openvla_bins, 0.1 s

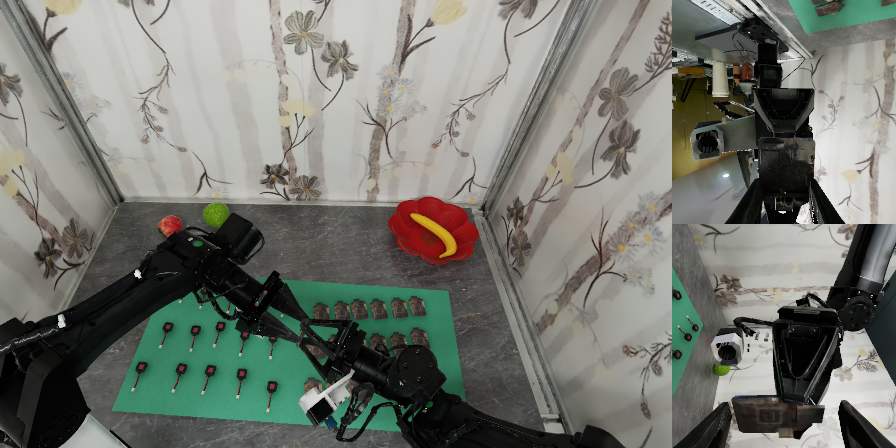R -48 189 653, -89 -42 18, 14 -62 -77, 75. L -64 174 651, 84 55 -1, 43 -65 62, 33. Camera 874, 4 -67 -74

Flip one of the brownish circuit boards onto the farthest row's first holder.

132 129 127 127 129 128 202 125 127 128 130 128 129 65
